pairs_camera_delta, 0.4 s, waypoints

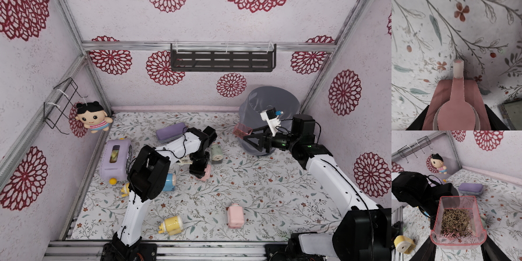R 204 19 769, -85 -16 50, 52 -37 77, 54. L 23 186 933, 9 67 74, 26 -73 63, 56. Camera 879, 0 -65 -76

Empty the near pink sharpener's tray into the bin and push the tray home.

R: position x=+55 y=-94 z=-26 rotation rx=-11.0 ry=+4.6 rz=+13.0 grip=-5 | L: position x=+0 y=+7 z=+7 rotation rx=+0.3 ry=-0.4 rz=+0.2 grip=-10
